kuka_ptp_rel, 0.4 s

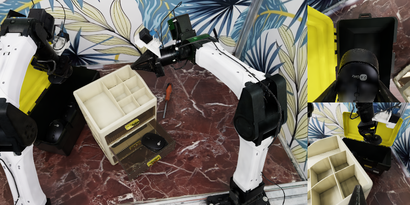R joints 19 107 100 -35 -62 -42, 393 -11 297, 3 95 -32, 100 -2 2, 0. L joints -7 120 133 -82 -5 15, 464 261 235, 35 4 -94, -35 -92 -17, 59. Camera -120 -7 774, 60 -8 -80, -13 -99 0

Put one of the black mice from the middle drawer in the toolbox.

R: PTP_REL {A1 -0.02, A2 -0.05, A3 -0.17, A4 0.26, A5 -0.08, A6 0.12}
L: PTP_REL {A1 0.91, A2 5.49, A3 5.58, A4 -3.36, A5 0.64, A6 0.27}
L: GRIP(19.3)
